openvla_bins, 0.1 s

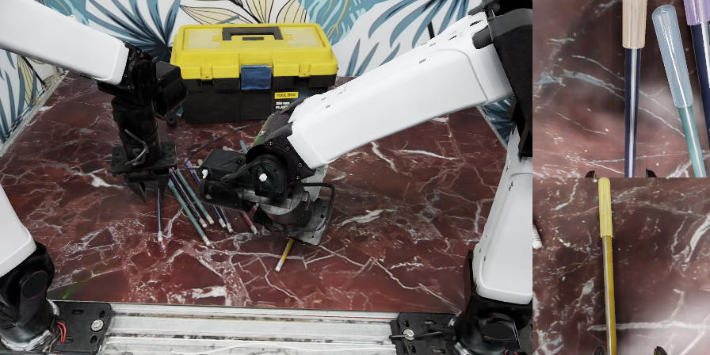R 56 78 609, 22 33 92, 90 30 -32, 27. L -205 29 670, -4 74 67, 97 -12 20, 26. Camera 534, 3 -71 -70

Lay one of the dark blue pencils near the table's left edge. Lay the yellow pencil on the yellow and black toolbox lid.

128 132 132 128 128 128 70 128 130 131 128 128 128 69
